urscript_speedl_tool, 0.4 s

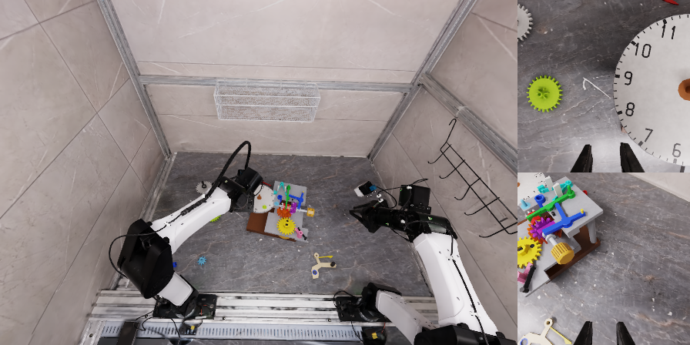R 352 626 373, -44 67 59, 80 -1 60, 20. L -51 683 428, -2 90 44, 100 4 -4, 23. Camera 849, 2 76 65, 100 -3 0

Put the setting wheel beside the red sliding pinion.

speedl(in_tool([0.000, 0.000, 0.000, 0.00, 0.00, 0.00]), a=5) # right
rq_move(202) # right
speedl(in_tool([-0.060, -0.096, 0.006, 0.05, -0.01, -0.07]), a=5) # left
rq_move(193) # left
